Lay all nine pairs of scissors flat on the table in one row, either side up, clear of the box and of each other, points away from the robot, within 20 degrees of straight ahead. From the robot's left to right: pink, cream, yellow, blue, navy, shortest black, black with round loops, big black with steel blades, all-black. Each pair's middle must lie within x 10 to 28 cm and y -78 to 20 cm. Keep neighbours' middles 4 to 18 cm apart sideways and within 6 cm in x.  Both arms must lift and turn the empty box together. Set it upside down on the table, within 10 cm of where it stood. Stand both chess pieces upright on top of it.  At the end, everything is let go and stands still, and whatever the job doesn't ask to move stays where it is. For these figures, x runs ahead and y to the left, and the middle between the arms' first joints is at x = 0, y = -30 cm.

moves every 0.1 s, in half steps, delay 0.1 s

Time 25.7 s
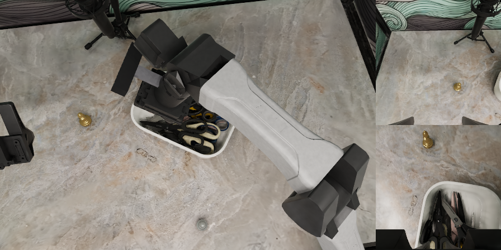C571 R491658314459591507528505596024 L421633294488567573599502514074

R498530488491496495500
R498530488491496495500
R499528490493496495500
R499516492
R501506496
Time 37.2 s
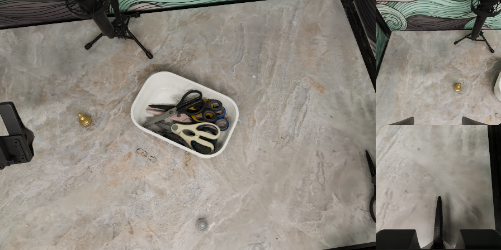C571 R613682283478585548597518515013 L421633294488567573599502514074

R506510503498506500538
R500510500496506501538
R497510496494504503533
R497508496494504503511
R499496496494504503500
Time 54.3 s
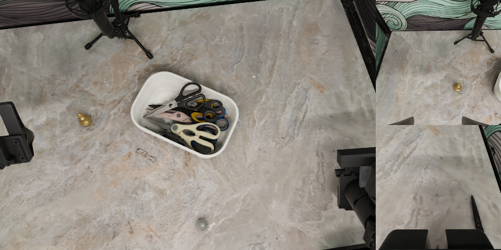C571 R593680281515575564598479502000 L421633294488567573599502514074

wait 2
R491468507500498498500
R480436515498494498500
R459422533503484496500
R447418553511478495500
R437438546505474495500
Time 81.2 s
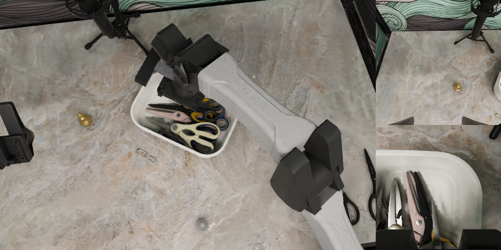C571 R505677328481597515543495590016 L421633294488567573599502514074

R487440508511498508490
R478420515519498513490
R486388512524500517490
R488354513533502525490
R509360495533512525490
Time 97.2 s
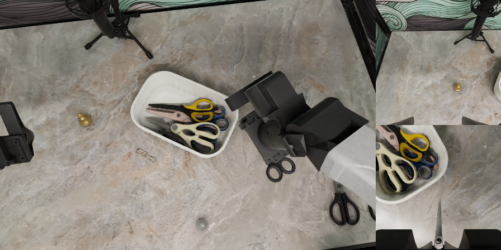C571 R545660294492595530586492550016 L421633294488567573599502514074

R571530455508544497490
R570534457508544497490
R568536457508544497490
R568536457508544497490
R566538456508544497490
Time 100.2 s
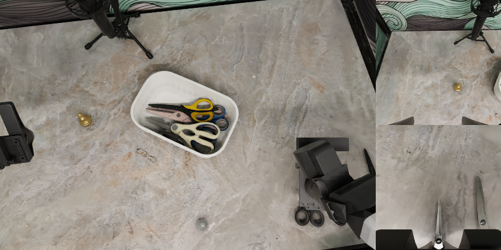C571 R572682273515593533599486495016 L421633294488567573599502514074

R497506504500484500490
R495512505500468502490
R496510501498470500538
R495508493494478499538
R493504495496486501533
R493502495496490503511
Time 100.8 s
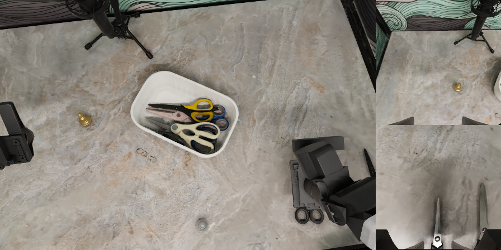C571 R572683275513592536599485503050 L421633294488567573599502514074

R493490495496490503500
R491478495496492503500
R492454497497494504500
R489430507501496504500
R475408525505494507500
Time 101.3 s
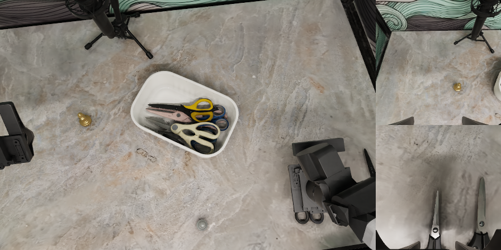C571 R573681272513594532599484507054 L421633294488567573599502514074

R466398532507492509500
R445418537504484513500
R429442537500476514500
R417462533494468513500
R413470529492466513500
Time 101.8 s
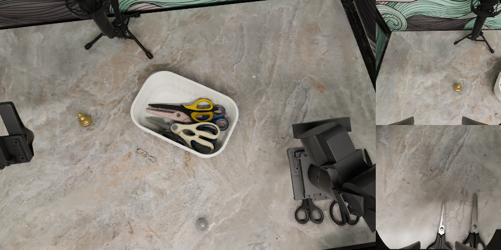C571 R566665279507593536599488512054 L421633294488567573599502514074

R411470529494464515500
R409470530496464518500
R407470532496464518460
R405470534496462518460
R405472534496462518472
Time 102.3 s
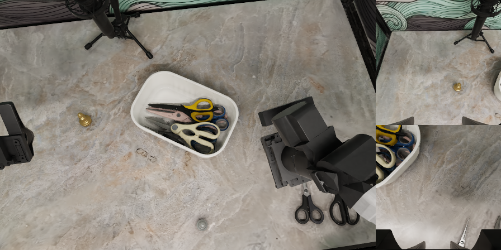C571 R551661285493594533595497532027 L421633294488567573599502514074

R405474534496462518494
R403478534496462518507
R401482533498460518500
R401488533498460518500
R401492531496460518500
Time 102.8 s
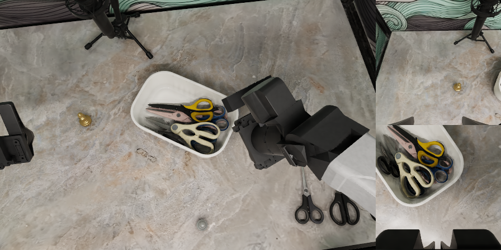C571 R534658292478593528586506550009 L421633294488567573599502514074

R401496531496460518500
R401498531496460518500
R401498529496460518500
R401498529498460518500
R401498529497460520500
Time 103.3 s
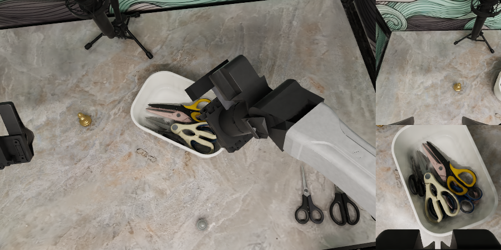C571 R518659300465592519573514567009 L421633294488567573599502514074

R401500529495460520500
R400502527496460518500
R402504523496460516500
R430504507496468512500
R437504506496472512500
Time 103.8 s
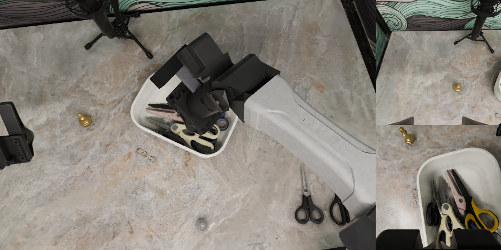C571 R501660307453588509556522580009 L421633294488567573599502514074

R440502508494474511500
R436502512496474512500
R451506502495478507500
R458508498495480505500
R460506499497482506500
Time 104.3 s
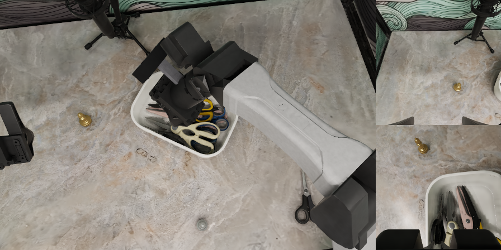C571 R493660311448585502545526585009 L421633294488567573599502514074

R460506501497484506500
R464508497495484505500
R464508497495486505500
R466510496497486506500
R466510496497486504500
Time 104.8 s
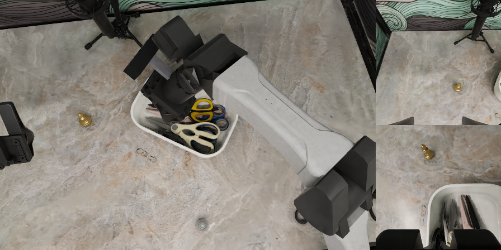C571 R489660313445584499539527588009 L421633294488567573599502514074

R471510494496486503500
R475510493497488504500
R481510491498492502500
R483508490496494501500
R483508490496494501500
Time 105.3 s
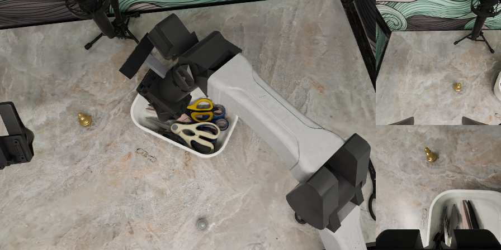C571 R487660313444583497536528589009 L421633294488567573599502514074

R483508490498494502500
R487510490498494500500
R491506493
R496504499
hold
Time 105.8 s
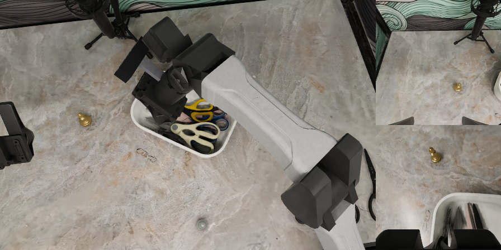C571 R484661312444583494533529590009 L421633294488567573599502514074

hold
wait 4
R496524503495506495500
R489546505489508492500
R487568504483512488500
R488574502482516485500
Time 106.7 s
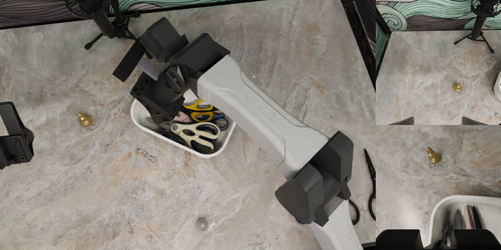C571 R483665313445583493534530589009 L421633294488567573599502514074

R490552501487514488500
R493532495493510491500
R493520491497504494500
R495516493499504494500
R497518496501504494500
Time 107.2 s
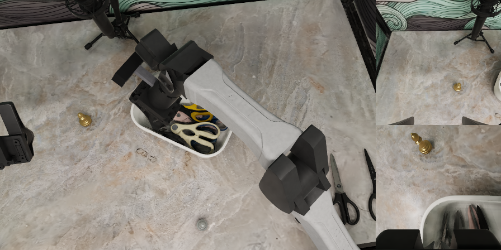C571 R482674312449585488540535585009 L421633294488567573599502514074

R500522500501504496500
R502526500501504496500
R506532499499504494500
R508534497499504494500
R506530501499504494500
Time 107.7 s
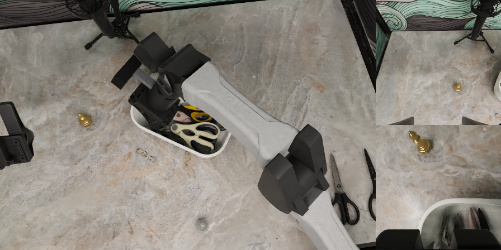C571 R481677312449585489540535585009 L421633294488567573599502514074

R506530499499504494500
R506530501499504494500
R506534501499504494500
R508534499497504492500
R508532497497504492500
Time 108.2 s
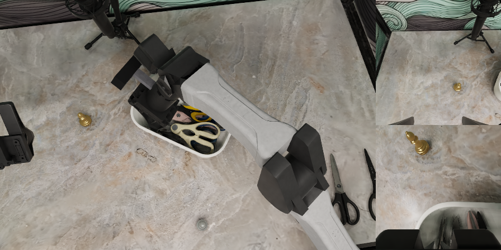C571 R480678313448585489539535585009 L421633294488567573599502514074

R508526497497504494500
R508518499499504494500
R508518499499504494500
R508518499499504494500
R508518499499504494500
R506514499
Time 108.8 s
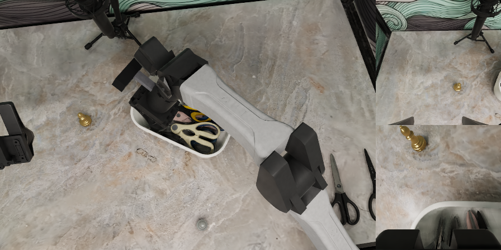C571 R481681313450586489540535585009 L421633294488567573599502514074

R504508501
R502506498
R502506498
R502504498
R502504498
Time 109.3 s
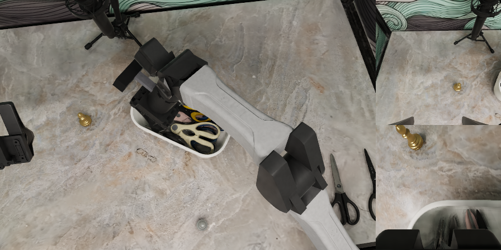C571 R481682313450586489542535584009 L421633294488567573599502514074

R502504498
R502504498
R502504498
R502504498
R502502498500498500491
R502502498500498500491
hold
R501502496
R501502496
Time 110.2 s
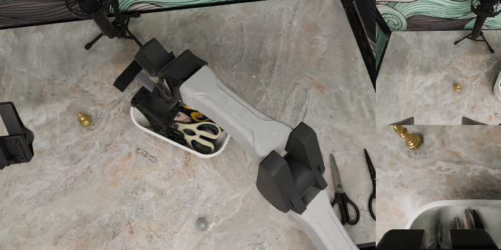C571 R481682313451587490543534584003 L421633294488567573599502514074

R501502496
R501502496
R501502496
R501502496
R501502496
R501500496
R501500496
R501500496
R501502496
R501502496
R501502496
R501502496
R501502496
R496486501502500502497
R493472509503502506497
R488442515507504511497
R483414520512506516497
R483374522517508524497
R483338520520510531498
R483344518520508529498
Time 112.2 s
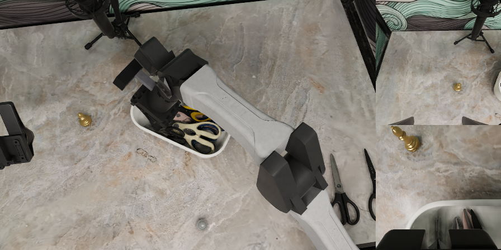C571 R481680314450586492544533583003 L421633294488567573599502514074

R484326512522510533498
R489326511522510533498
R513346494514516534498
R535364480510522534498
R561396468500526530498
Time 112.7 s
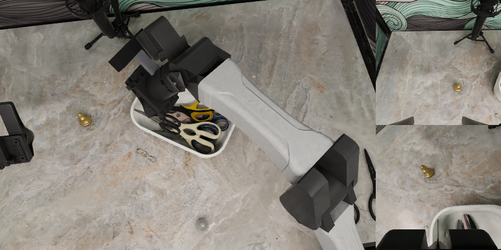C571 R479659315438578505545530584003 L421633294488567573599502514074

R571420465496526528498
R574438461492526527498
R572444457490526527498
R569442455490524529498
R564438456492524529498
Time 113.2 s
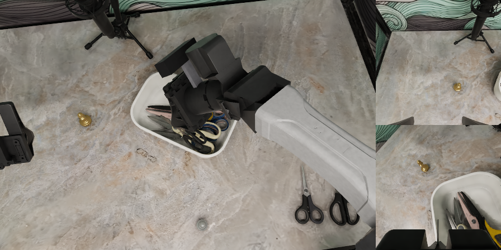C571 R495655307433572515557537573003 L421633294488567573599502514074

R564438458492524531498
R562440458492522531498
R564444458492522529498
R562448458494522529498
R562448458494522529498
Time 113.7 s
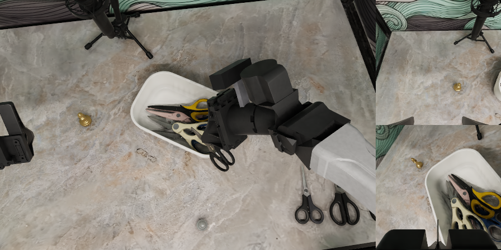C571 R511654299429566524565548559003 L421633294488567573599502514074

R560450458494522529498
R560454458494520529498
R560460458494520529498
R556470459496518528498
R554480461496518528498
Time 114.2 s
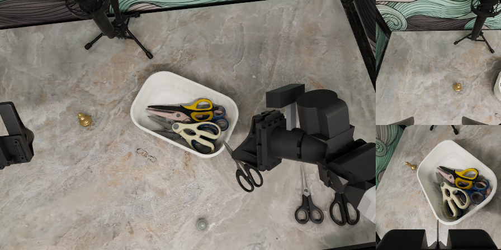C571 R526654291428561534569558543003 L421633294488567573599502514074

R547494464499514526498
R543506465499514524498
R539514467499510522498
R536518469499510522498
R536518472501510522498
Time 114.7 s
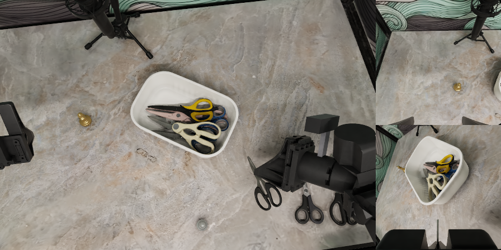C571 R538663283429556542569566529003 L421633294488567573599502514074

R534518472501508522498
R518500482504502519498
R510496487508500517498
R507492493512498516498
R511498489508498513498
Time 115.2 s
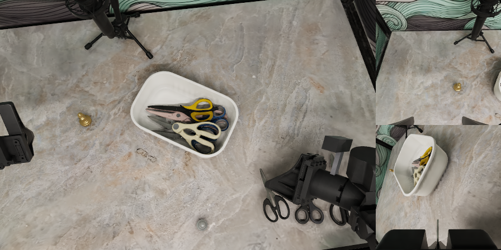C571 R546672279429553546567572519003 L421633294488567573599502514074

R509496493509498511498
R502492500513496510498
R498490502513494508498
R497490504511494508498
R497490504509494507498
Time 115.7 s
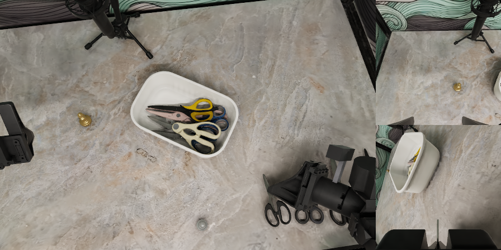C571 R548677277429552547565574517003 L421633294488567573599502514074

R497492504509494507498
R497492504511494508498
R497488506511496508498
R495482505509496507498
R497480506507496505498
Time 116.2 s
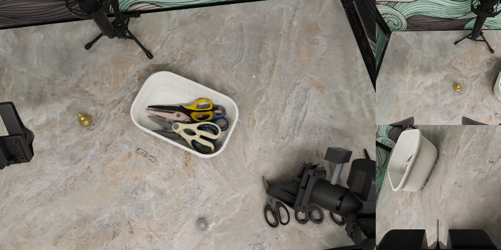C571 R548680276428551547564574518003 L421633294488567573599502514074

R497480506507496505498
R497480506507496505498
R497480506507496505498
R497480506507496505498
R497482506508496503498
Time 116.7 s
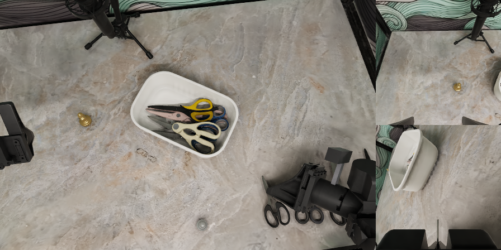C571 R548679276427550547564575518003 L421633294488567573599502514074

R497484506508498503498
R499486508
R501490506
R501494506
R501494506
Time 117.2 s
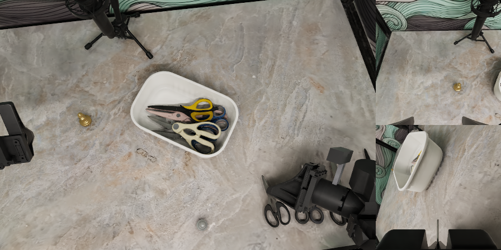C571 R547678276426548547562576521003 L421633294488567573599502514074

R499496506
R499496506
R499496506
R499498504
hold
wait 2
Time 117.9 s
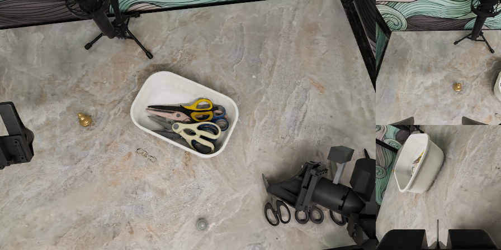C571 R547677277426547548562575522003 L421633294488567573599502514074

hold
R503508504503508494498
R505514507510518489498
R509522505510524485498
R512538498504530484498
R513544494495526489498
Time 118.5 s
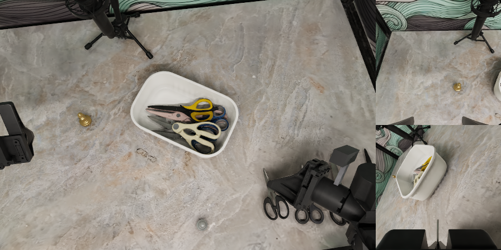C571 R547675280431544557566570527003 L421633294488567573599502514074

R513538494493520493498
R511534493490514497517
R508530489490508497517
R506530487490504497515
R504530484490502499500
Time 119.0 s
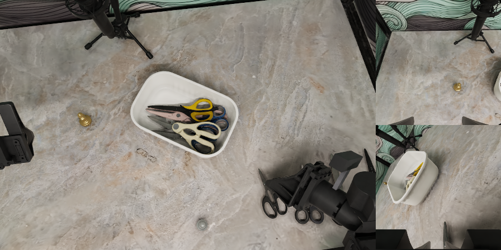C571 R549677281437545564571567522021 L421633294488567573599502514074

R504524486492502499500
R503512490
R507500491
R512494485
R523482477
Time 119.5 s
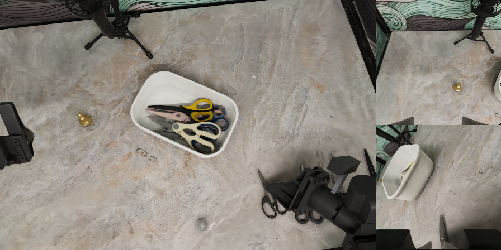C571 R549680278439549562572568518019 L421633294488567573599502514074

R530470474
R532450472510490497500
R532430474515482494500
R502420502520468485500
R472418531525456475500
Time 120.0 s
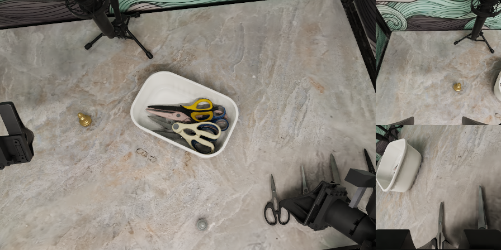C571 R557678270441555559573568509019 L421633294488567573599502514074

R452432544516454470500
R457450553509464465500
R460458559507470463526
R461458563509472463526
R459456563509472463513
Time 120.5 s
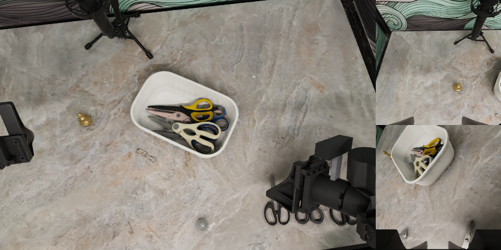C571 R546667276436565540577554534040 L421633294488567573599502514074

R458456561509470463500
R458458561509468465500
R457460563509466465500
R456466561508464467500
R454472560508462467500
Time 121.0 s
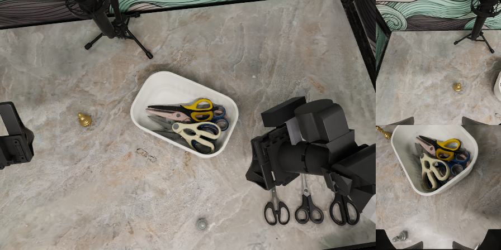C571 R536661285447581524578537550045 L421633294488567573599502514074

R456478557508462467500
R456484557508460469500
R456488555508460469500
R456492555508460469500
R457498553506458469500
